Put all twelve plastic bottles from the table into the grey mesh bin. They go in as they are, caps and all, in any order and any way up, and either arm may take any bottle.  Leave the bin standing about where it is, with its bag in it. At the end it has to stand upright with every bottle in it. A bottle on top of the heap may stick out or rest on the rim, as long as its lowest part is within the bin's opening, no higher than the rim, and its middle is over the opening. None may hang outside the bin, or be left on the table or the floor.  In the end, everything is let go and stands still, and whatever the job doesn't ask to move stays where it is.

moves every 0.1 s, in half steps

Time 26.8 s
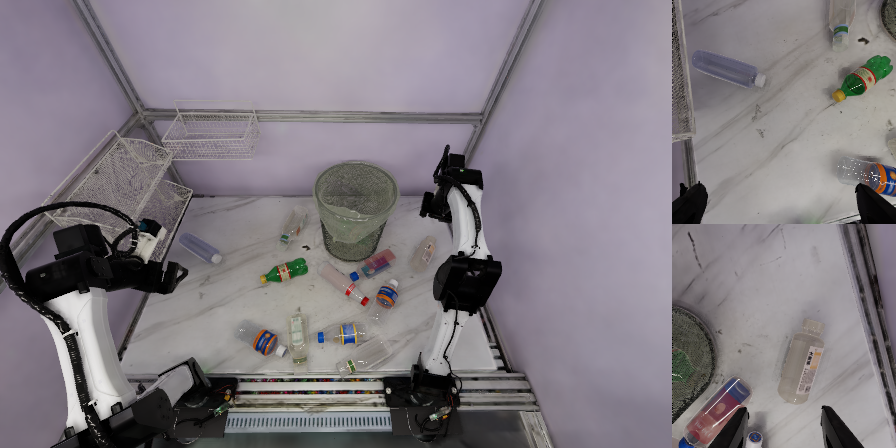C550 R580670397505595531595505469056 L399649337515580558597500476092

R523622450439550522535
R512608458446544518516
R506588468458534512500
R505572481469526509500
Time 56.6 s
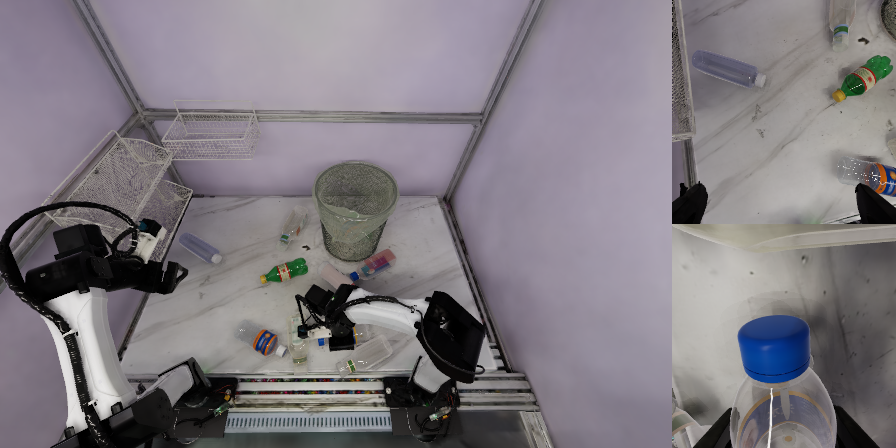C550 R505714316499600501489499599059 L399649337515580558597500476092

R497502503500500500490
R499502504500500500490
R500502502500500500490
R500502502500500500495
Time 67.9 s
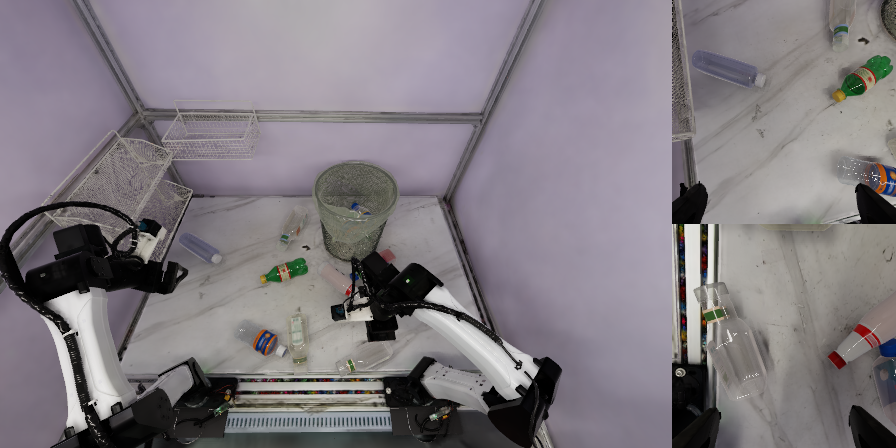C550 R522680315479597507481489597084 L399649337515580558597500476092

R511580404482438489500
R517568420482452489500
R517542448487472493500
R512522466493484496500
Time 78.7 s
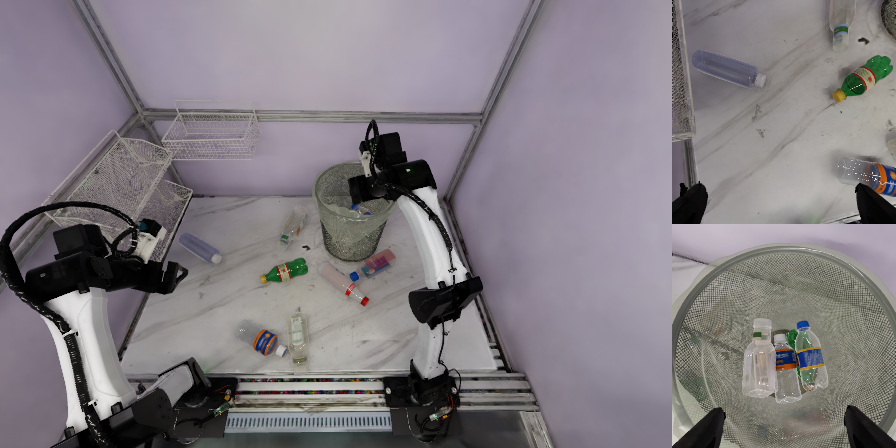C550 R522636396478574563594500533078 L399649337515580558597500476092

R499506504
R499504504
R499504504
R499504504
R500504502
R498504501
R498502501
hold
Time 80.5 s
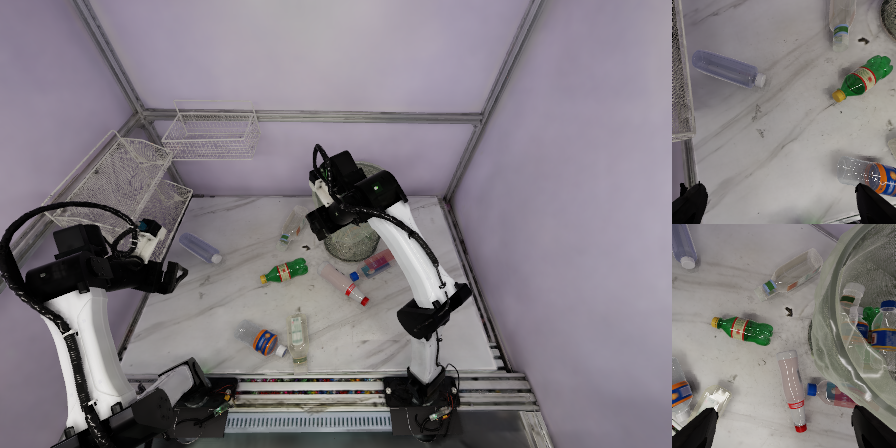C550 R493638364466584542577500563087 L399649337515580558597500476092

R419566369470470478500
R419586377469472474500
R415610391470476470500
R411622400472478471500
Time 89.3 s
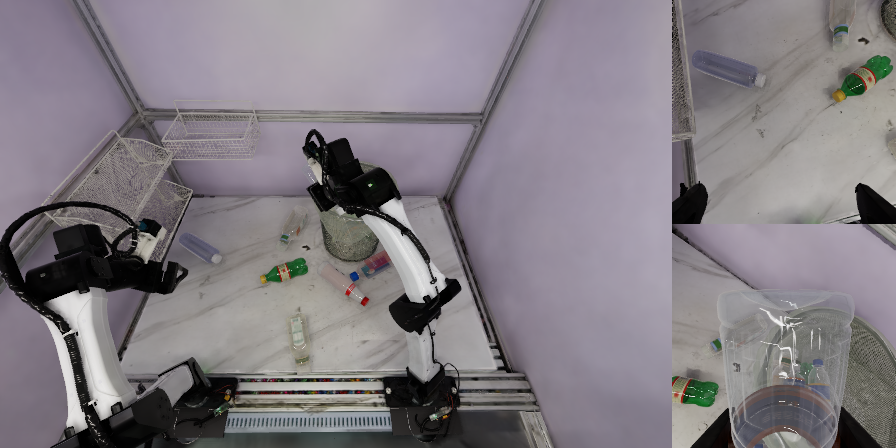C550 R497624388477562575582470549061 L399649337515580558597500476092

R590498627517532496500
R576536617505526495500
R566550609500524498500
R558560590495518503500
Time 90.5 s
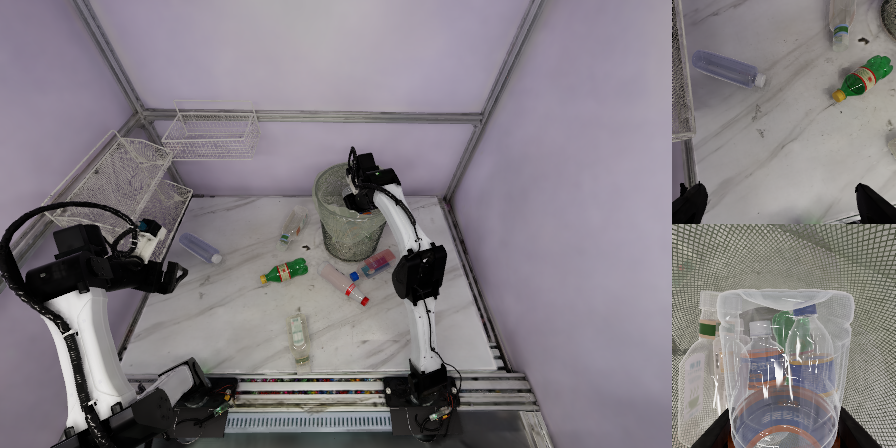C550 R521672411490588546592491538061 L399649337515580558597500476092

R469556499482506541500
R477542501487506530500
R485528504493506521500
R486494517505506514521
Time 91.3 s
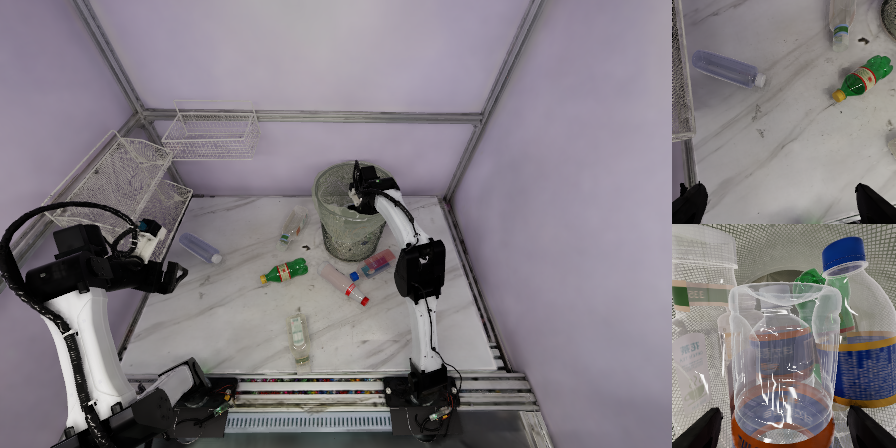C550 R520687406480593529594509534081 L399649337515580558597500476092

R487470528515502508500
R489432536526502502500
R492396541538502495500
R496370542545502492500
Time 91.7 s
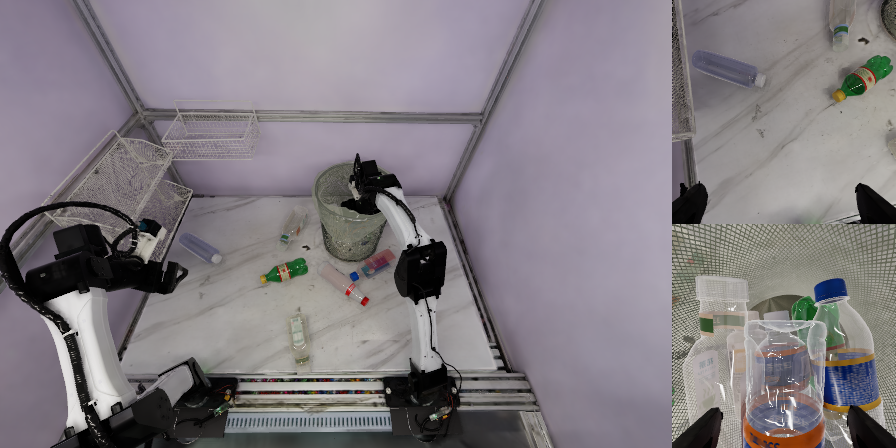C550 R519679410479590539594508534081 L399649337515580558597500476092

R500362533546502491500
R500350518545502492500
R502336507547504493500
R507334481540504495500
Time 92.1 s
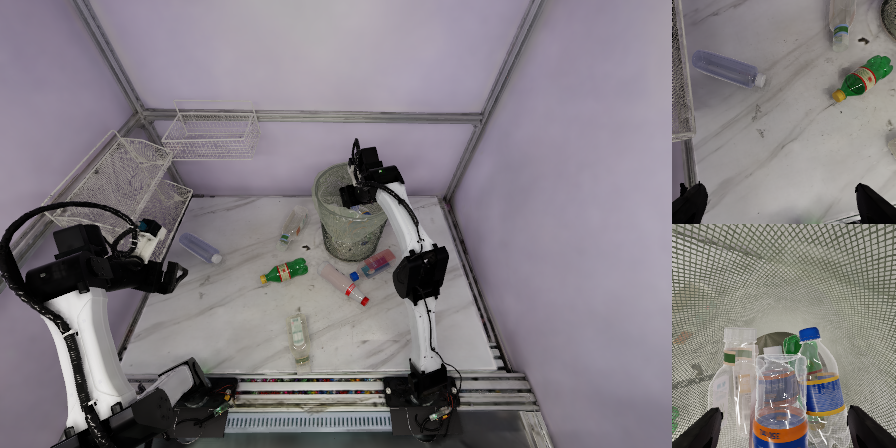C550 R517663415481582555594500533081 L399649337515580558597500476092

R510332457535502498500
R518348418522500501500
R524370386509498504500
R527402391
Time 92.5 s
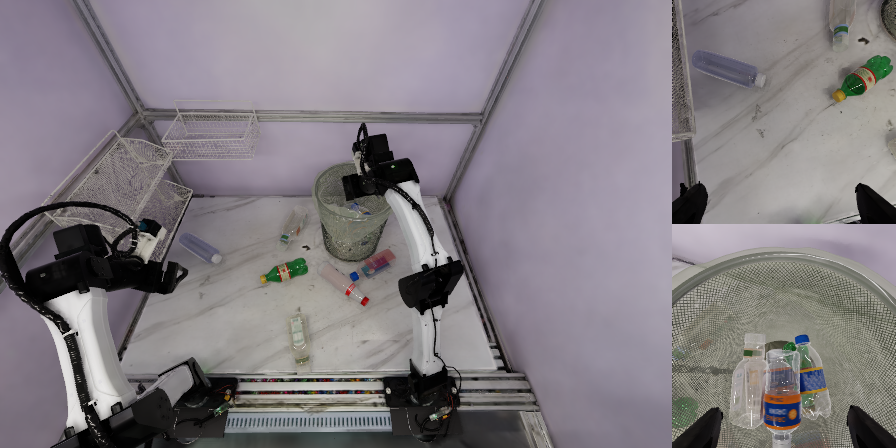C550 R519643406479575563594498533081 L399649337515580558597500476092

R523434407501500502500
R514470442
R506492468
R500494484
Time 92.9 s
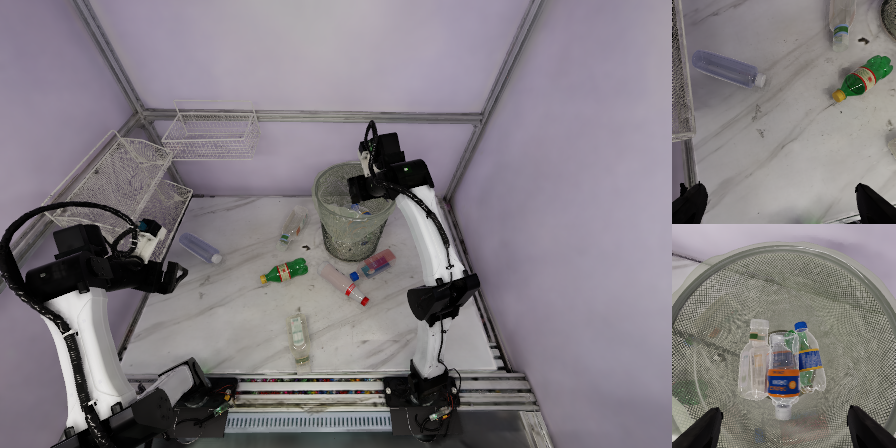C550 R522638398479575563594499533081 L399649337515580558597500476092

R499492487
R499492487
R499490487
R501488488
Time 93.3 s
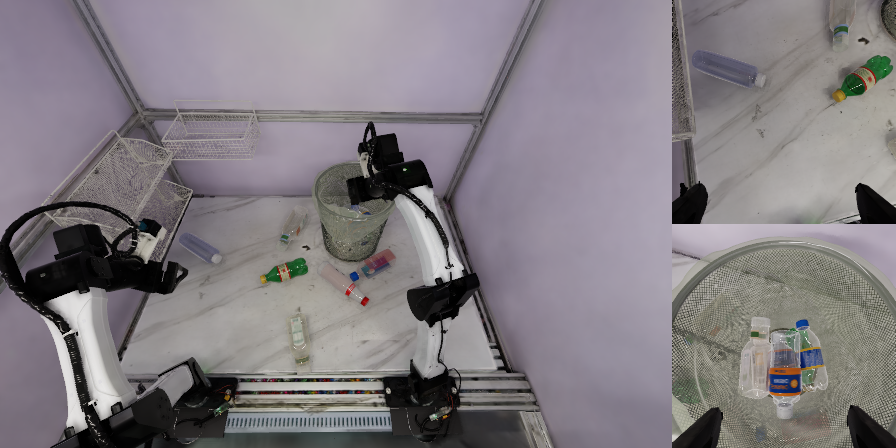C550 R521639397479575562594499533081 L399649337515580558597500476092

R502484490
R504484493
R503488495
R500492498
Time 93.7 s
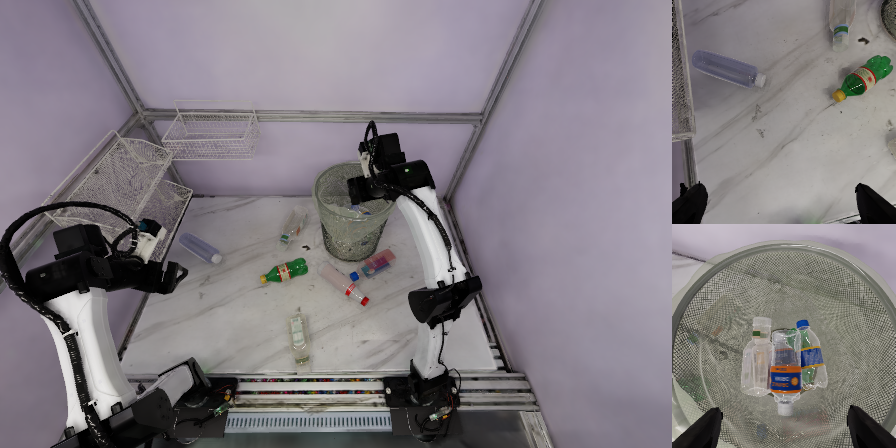C550 R521636396478574563594499533081 L399649337515580558597500476092

hold
R499504504
R499504504
R501504504
R501504504
R501502504
R501502504
R501502504
R501502504
R501502504
R494498449490510498500
R486496396481520493500
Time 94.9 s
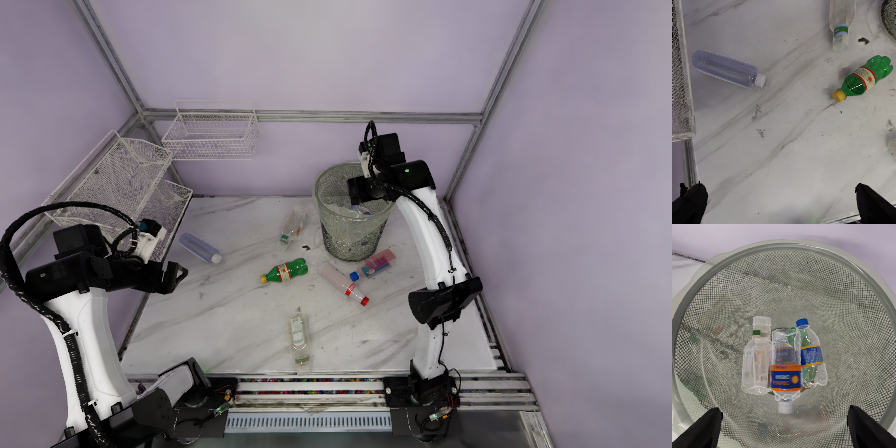C550 R520637394480576562595499531081 L399649337515580558597500476092

R465496356477520494500
R460488336477518494500
R459508340472518495500
R456538349467518492500
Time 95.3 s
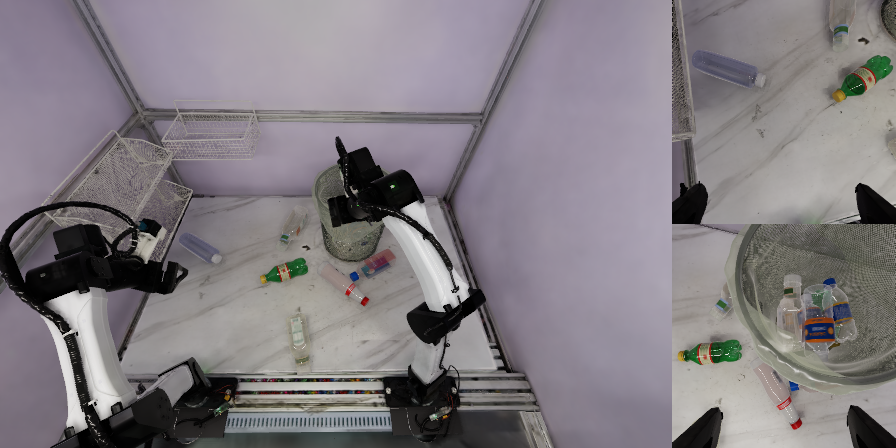C550 R510635373482581556596501530081 L399649337515580558597500476092

R446576365459516490500
R440598374455516489500
R437608386459518490500
R433610393465520493500
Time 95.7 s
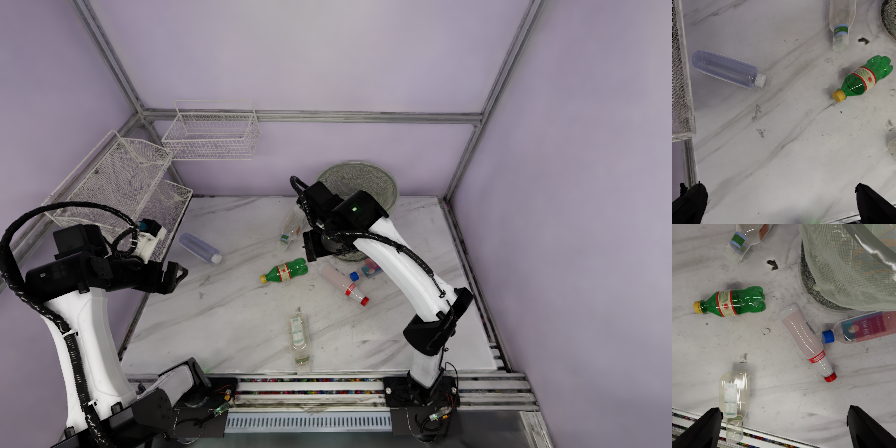C550 R495650350488593536596502527081 L399649337515580558597500476092

R428618400470520495500
R422618407477522501500
R417620412483522504500
R416622414484522506500
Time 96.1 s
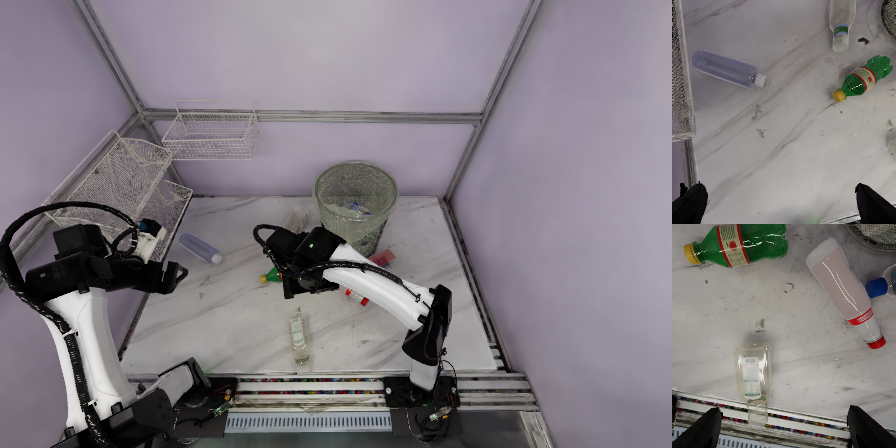C550 R483668333493597524598501521081 L399649337515580558597500476092

R423620419486520507500
R432618424488518505500
R460602437490512498500
R482584448492506492500
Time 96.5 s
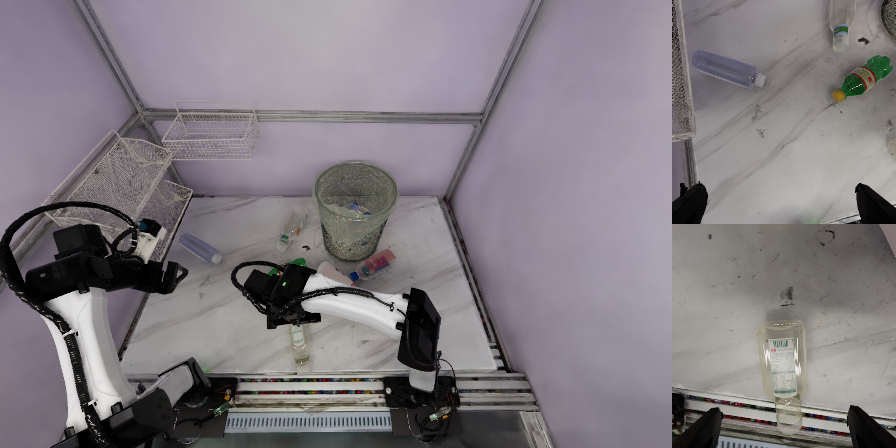C550 R474684322494598520599503517081 L399649337515580558597500476092

R497554470494504492500
R506534485496504493500
R510522492498504493500
R512520493498502493500
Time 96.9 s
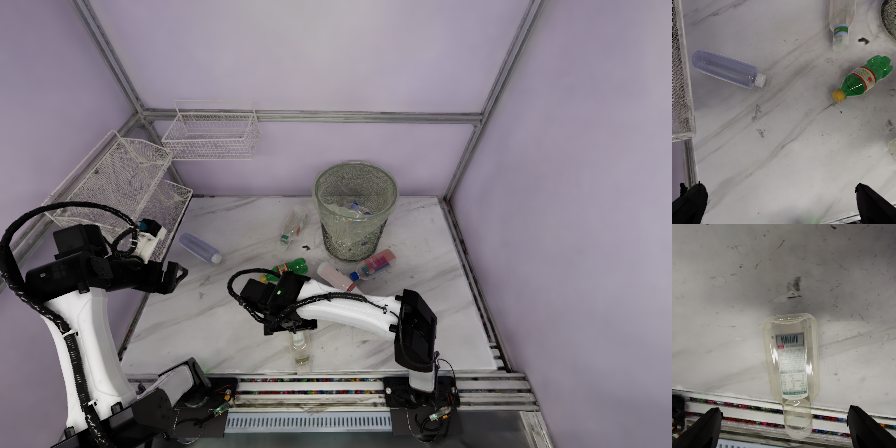C550 R472688319493598519599504515081 L399649337515580558597500476092

R514520493496500491500
R516520494496500491500
R514516493496500491500
R512512493498500493500
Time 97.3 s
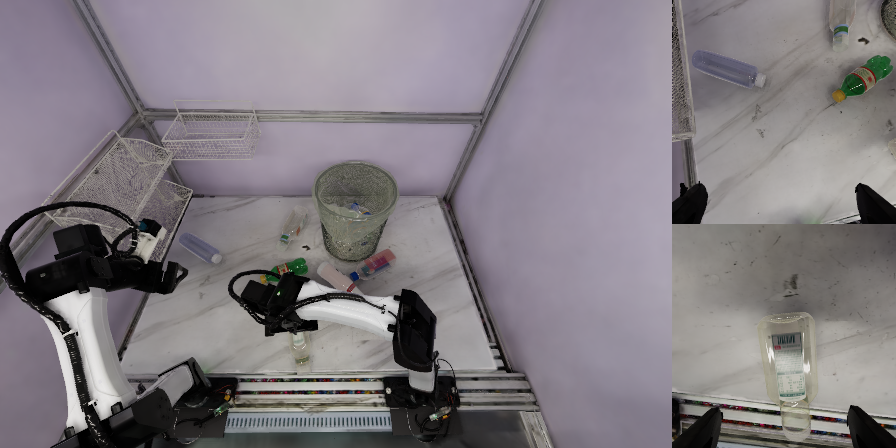C550 R473690319495598518599502515081 L399649337515580558597500476092

R509508496
R505504497
hold
hold
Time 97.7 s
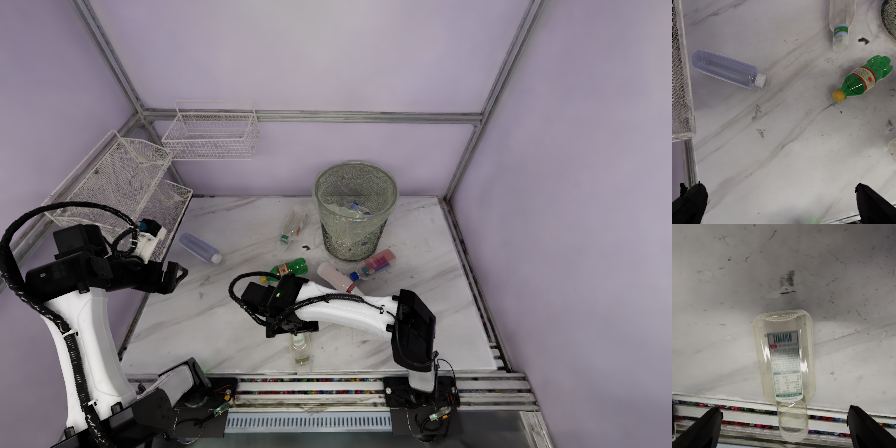C550 R474691318497598518599501515081 L399649337515580558597500476092

hold
R476540515504486509500
R454580530506472518500
R462610530505476514500
R471610528505486512500
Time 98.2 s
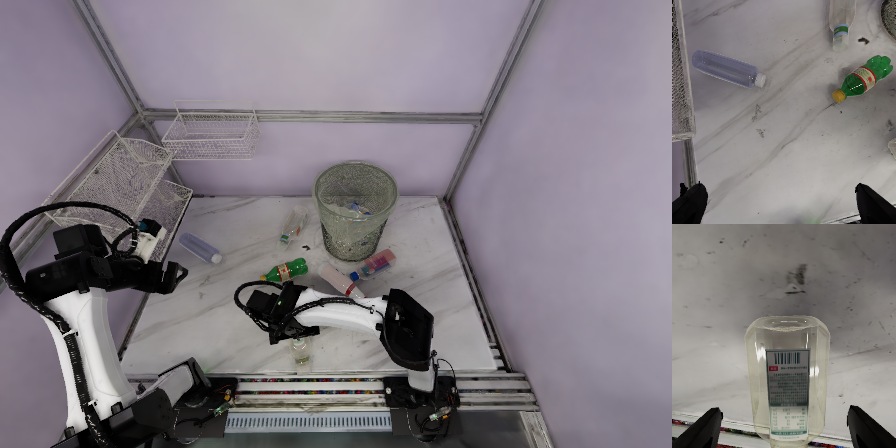C550 R473701318496599517597500522081 L399649337515580558597500476092

R486582523502496507500
R503558515502498500500
R499528512501498502495
R495510511503498505495
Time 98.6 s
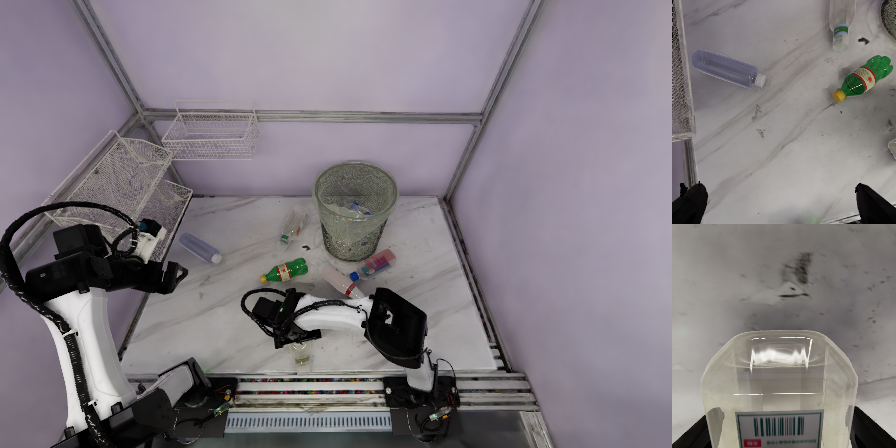C550 R474714319498599516597498524078 L399649337515580558597500476092

R493502513503500505490
R493500513503500505490
R495500511501500502490
R495500511501500502490
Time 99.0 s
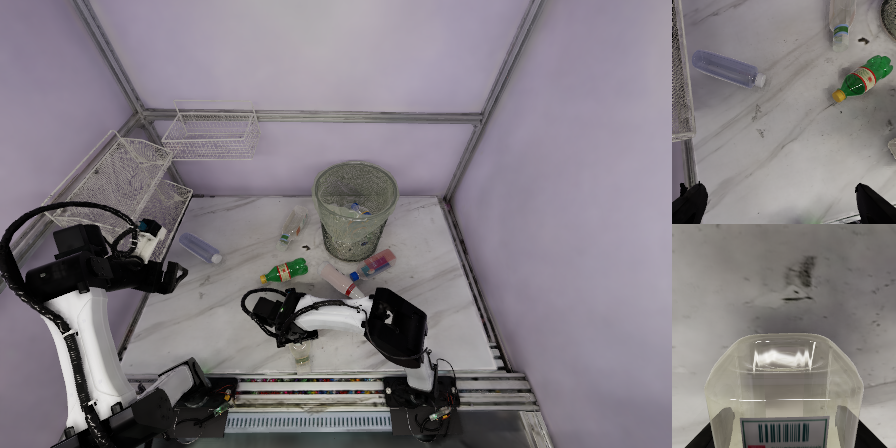C550 R474714320497599517597499524064 L399649337515580558597500476092

R498500510501500502490
R499500506501498502490
R497500503502498500490
R500500502500500500490
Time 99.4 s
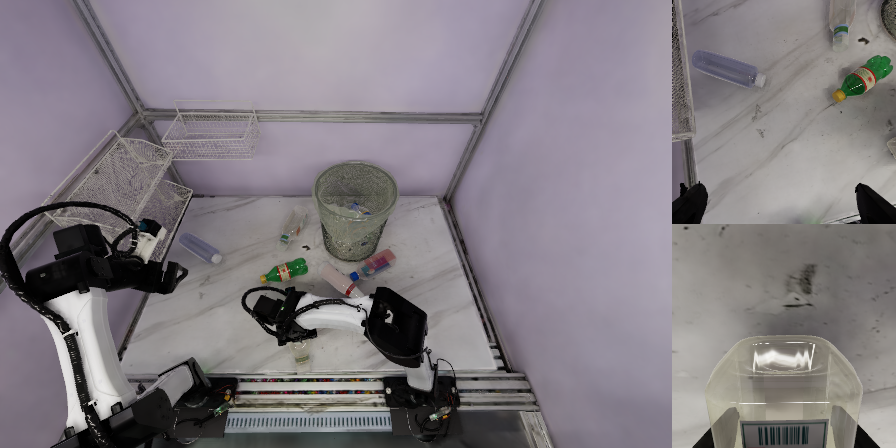C550 R474714320496598517597500524060 L399649337515580558597500476092

R500500502500500500495
R500500502500500500495
R500500500500500500495
R500500500500500500505
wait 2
R519446498499498494500
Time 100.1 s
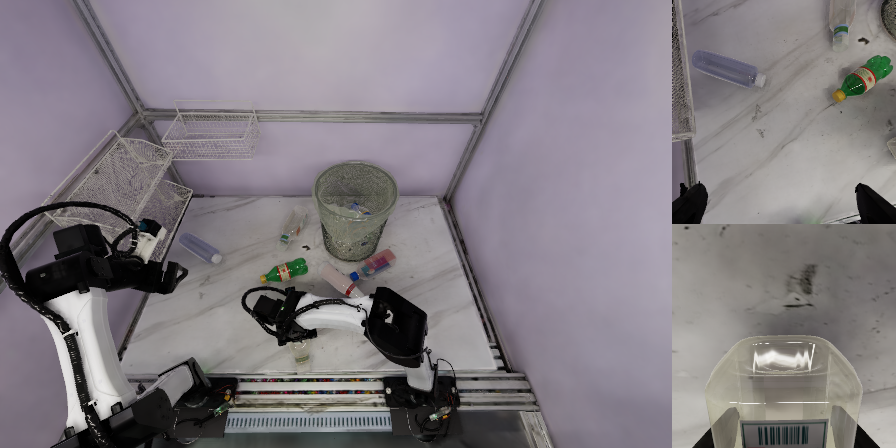C550 R474714320496598517597500525060 L399649337515580558597500476092

R538392497497496487500
R532340520503492497500
R522304544510490511500
R522298569517488523500
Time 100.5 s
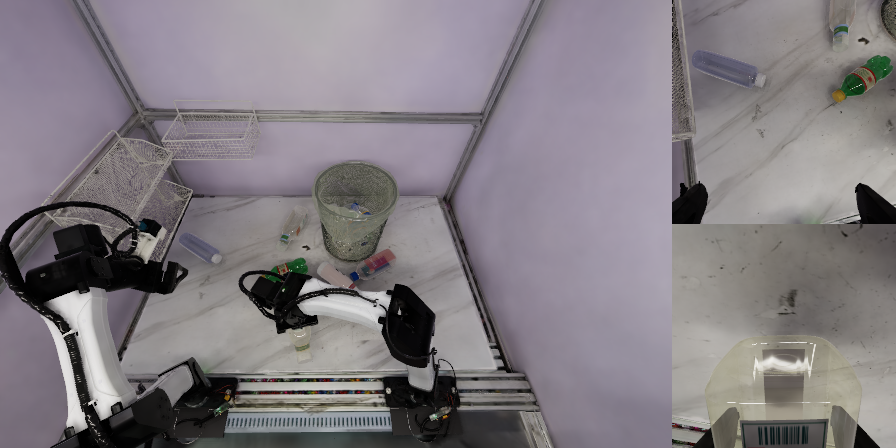C550 R475695326494598518596501526060 L399649337515580558597500476092

R527310583522486526500
R532328588527484525500
R529336592531484526500
R524334594537484527500
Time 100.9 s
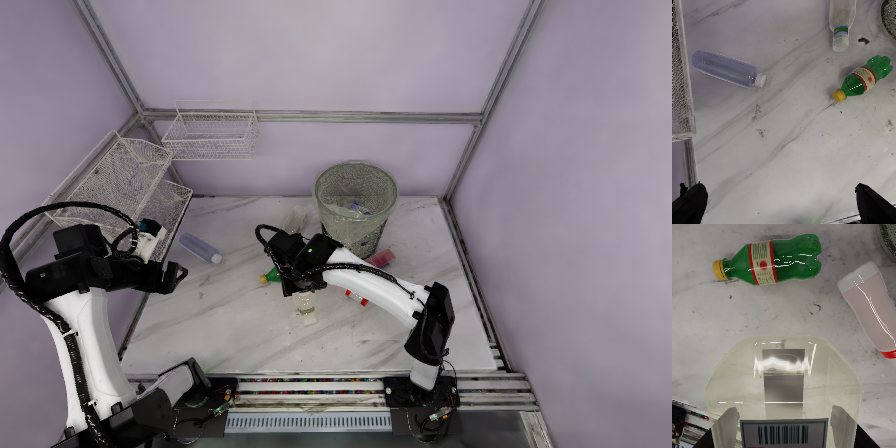C550 R478671343480593530595511530060 L399649337515580558597500476092

R520330595540484530500
R522322596546482532500
R523316592550482533500
R525310591556482532500
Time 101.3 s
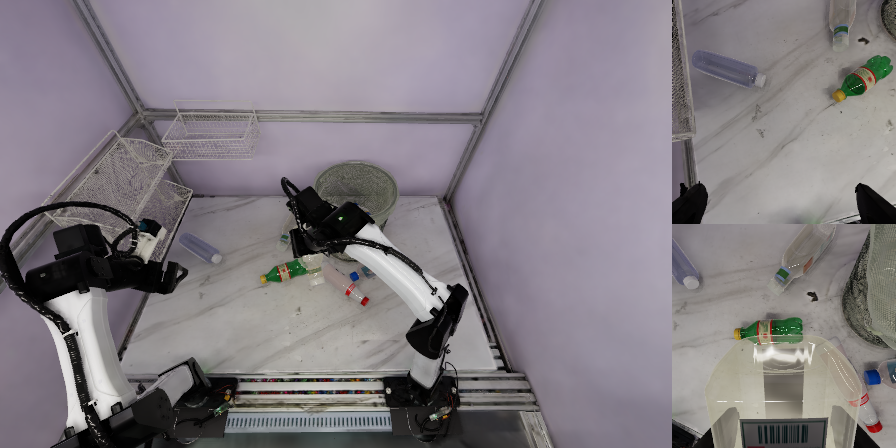C550 R482651359469584544592516535060 L399649337515580558597500476092

R525306591560482531500
R527308593566482526500
R528310597569482521500
R536334607572484507500
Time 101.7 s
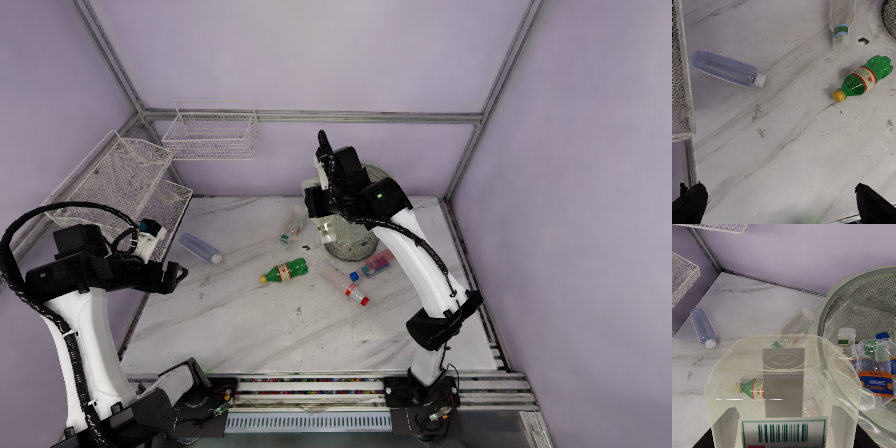C550 R491621377457560567589514544060 L399649337515580558597500476092

R542356615573486495500
R558414625561490476500
R567454632552494463500
R565522623527496457500
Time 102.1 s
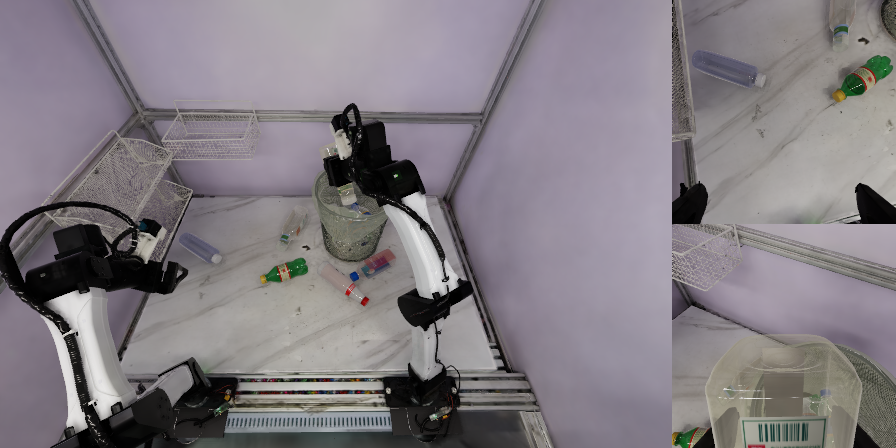C550 R503613398464547580589491545060 L399649337515580558597500476092

R559572611508498457500
R549598588492498465500
R540606572484498473500
R534606556481500483500
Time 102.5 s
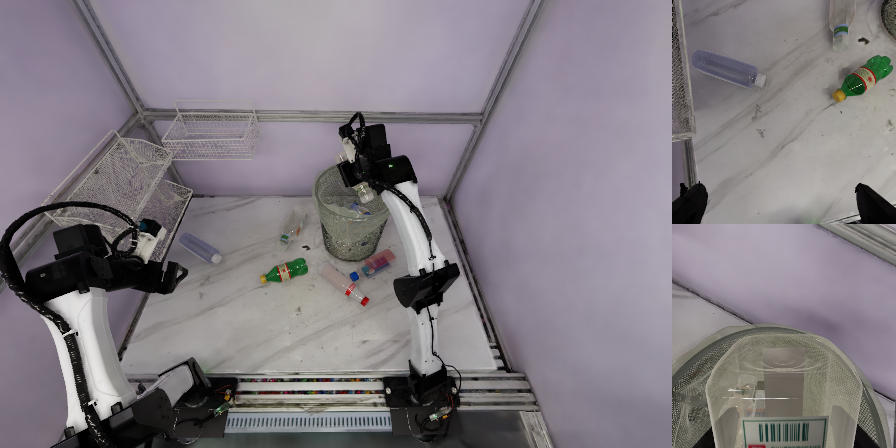C550 R512629413475558578587478544060 L399649337515580558597500476092

R528608544478500488500
R523602534479502493500
R518594535480502497500
R513596532482504500500
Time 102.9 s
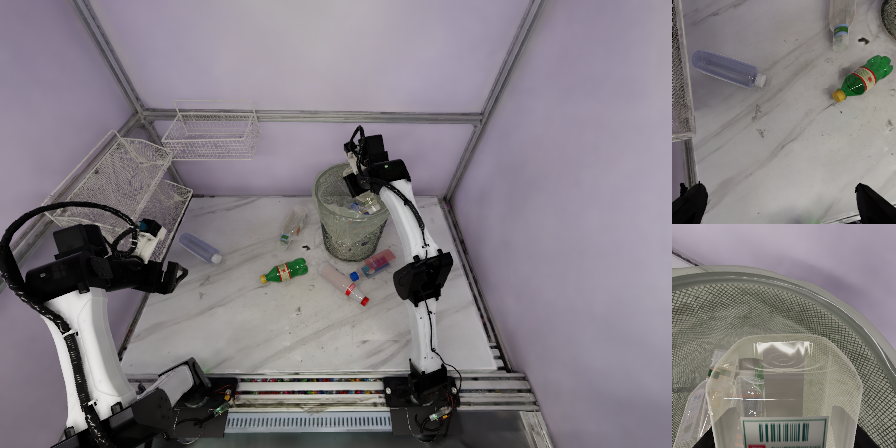C550 R519649419483571569587477544060 L399649337515580558597500476092

R509594529482504500500
R509588523484504500500
R505576524487504503500
R502560517489502503500
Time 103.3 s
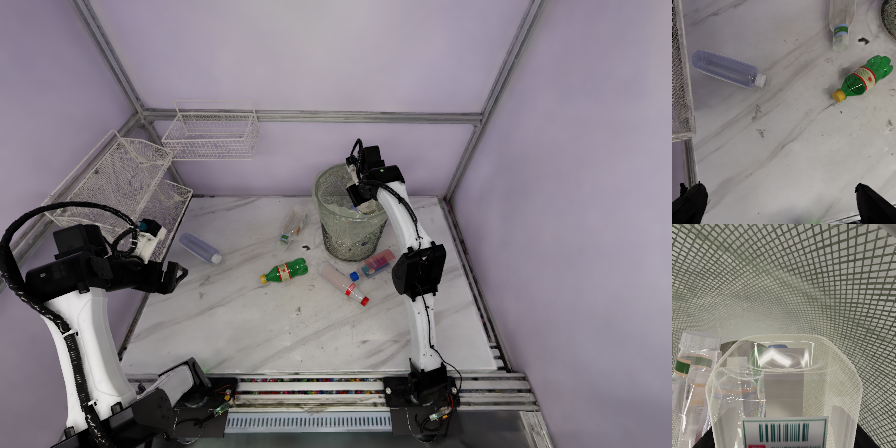C550 R523668422489581558587480545060 L399649337515580558597500476092

R499546514493502504500
R493522511499502506519
R490502508502500507519
R487490509504500507512
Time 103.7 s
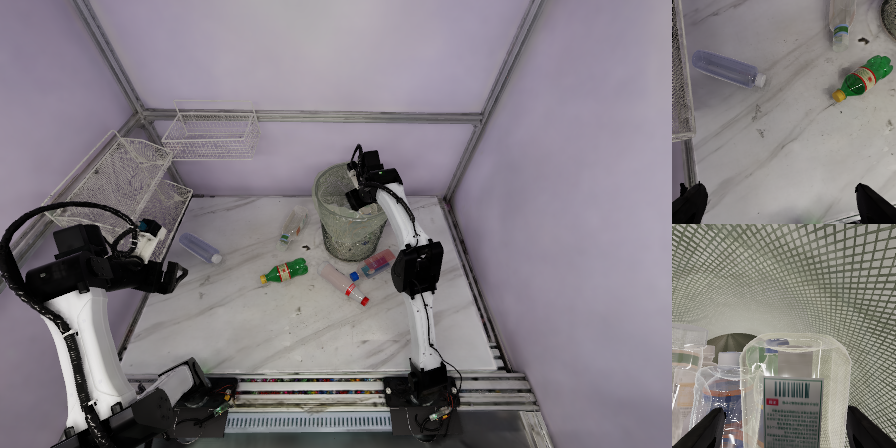C550 R524674423490583555587481545077 L399649337515580558597500476092

R487488509504500507500
R488488507504500507500
R488486507504500507500
R492450492510504500500
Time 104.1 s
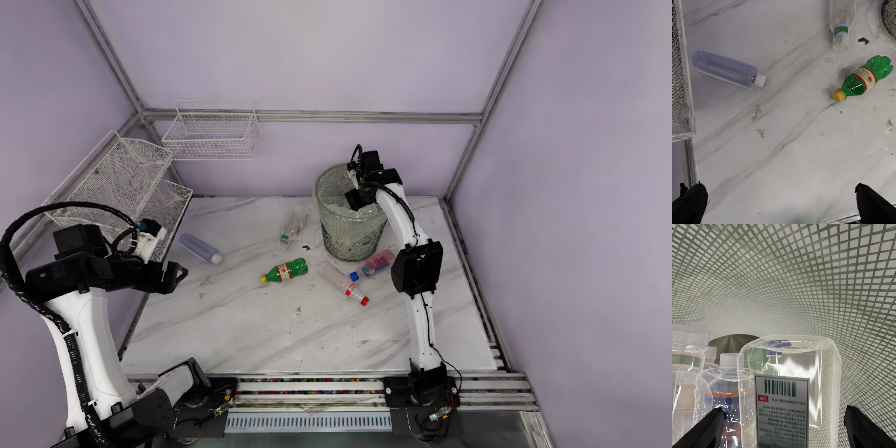C550 R524674423489583555588482545077 L399649337515580558597500476092

R497416477515508496500
R499396463518508492500
R500374449521508491500
R497348437526508494500
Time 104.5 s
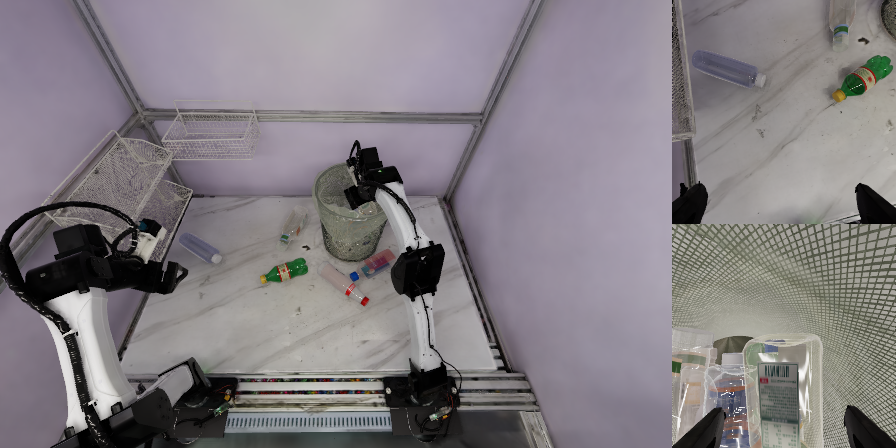C550 R523666421493581559589478541077 L399649337515580558597500476092

R499338430530510495500
R496338417526510504500
R490348405521508513500
R490376388505506530500
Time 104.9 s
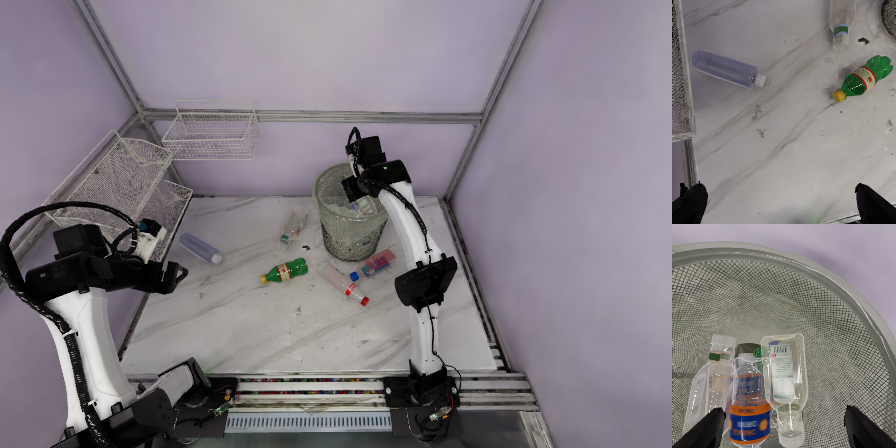C550 R521647412493573568590476536077 L399649337515580558597500476092

R493400375493506544500
R502444398486504540500
R506484425482504533500
R505506456483502519500
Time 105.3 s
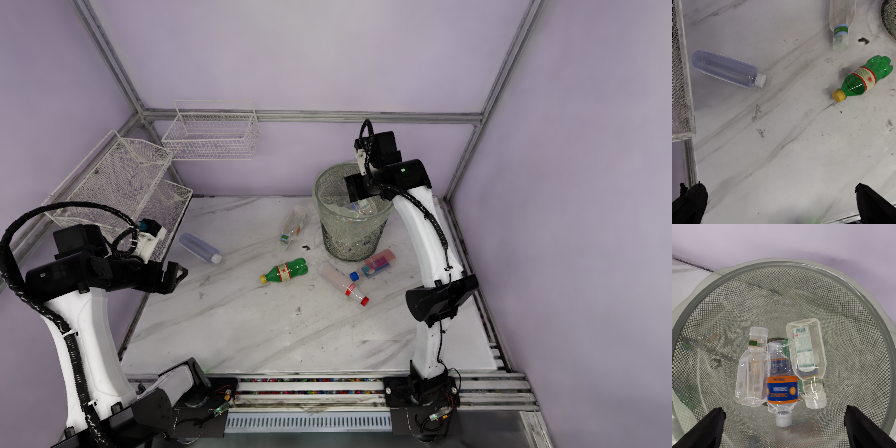C550 R520635398480572566594495534077 L399649337515580558597500476092

R506514477487502509500
R500506482493500504500
R500502484
R502500484
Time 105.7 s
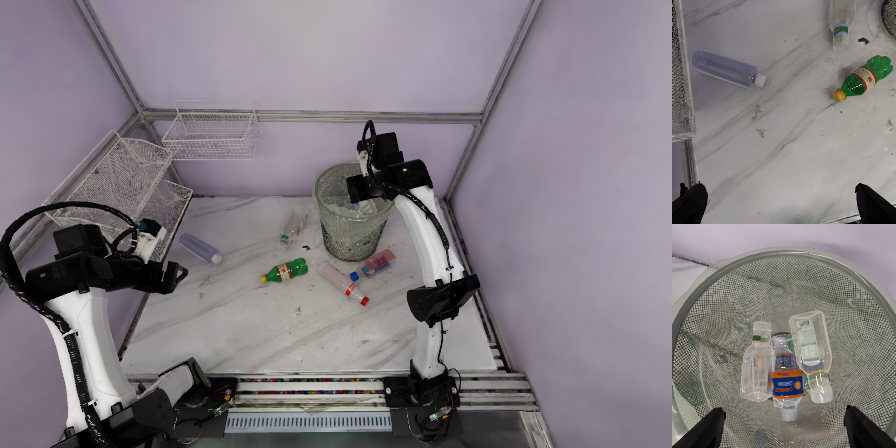C550 R520637397478574564594498534077 L399649337515580558597500476092

R504500484
R503498486
R503492488
R502486490
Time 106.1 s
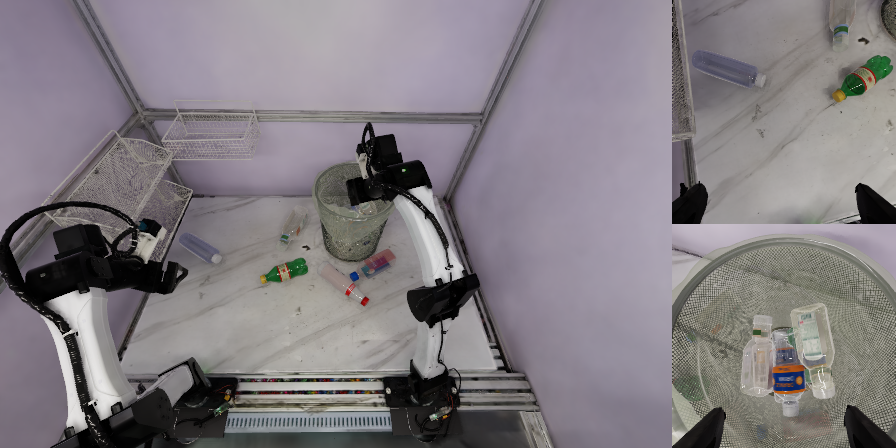C550 R520639397479576562594499534077 L399649337515580558597500476092

R502484492
R501488496
hold
hold
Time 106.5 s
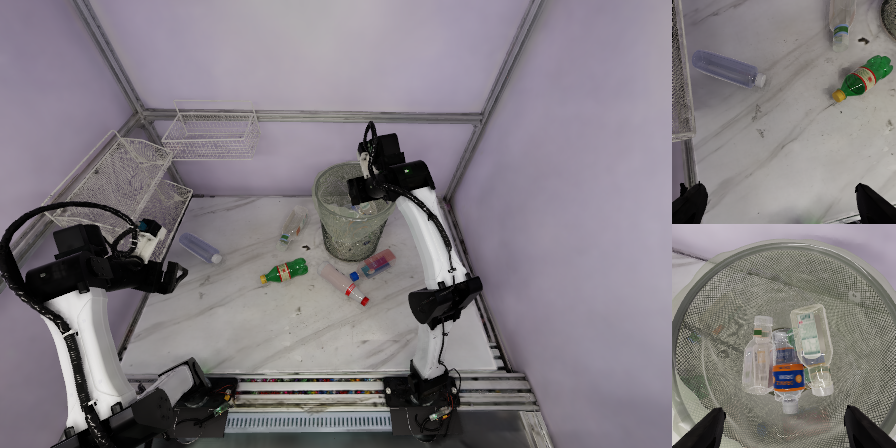C550 R521637395478575563594499534077 L399649337515580558597500476092

hold
hold
hold
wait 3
R499504504
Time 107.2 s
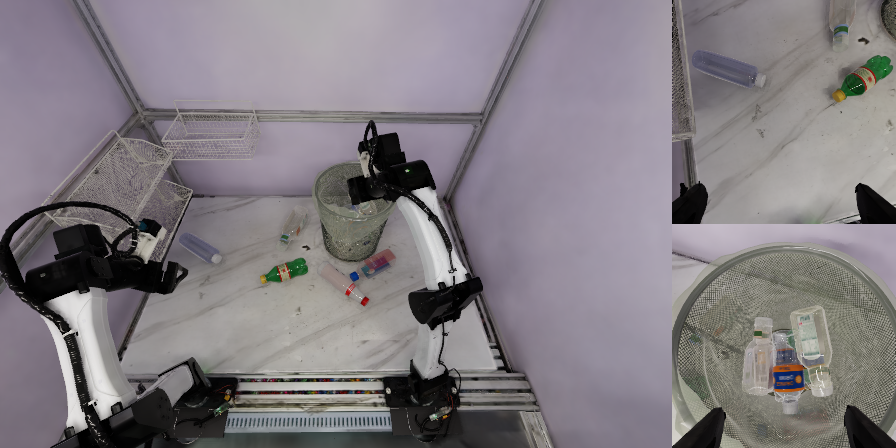C550 R521636395478574563594499534077 L399649337515580558597500476092

R500506502
R500506502
R508504450494504490500
R516500399488508481500
R518500358486506474500
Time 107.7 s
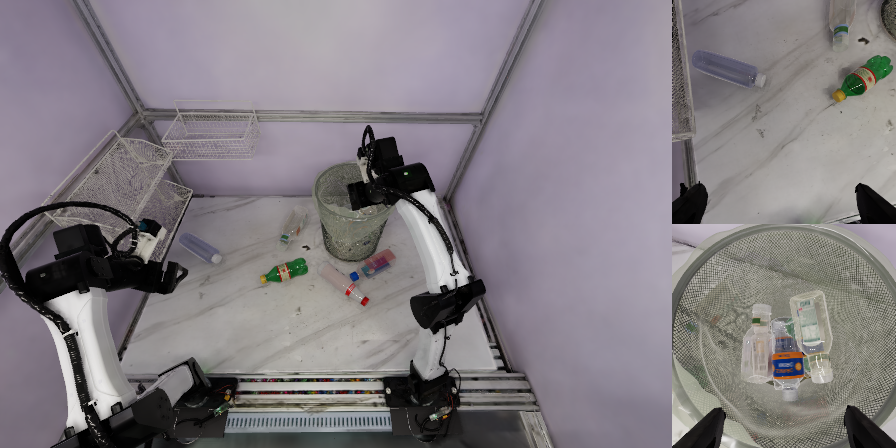C550 R522638392481577561594497533077 L399649337515580558597500476092

R514490341491502471500
R507510343491494471500
R503540354487490468500
R479586382479480468500
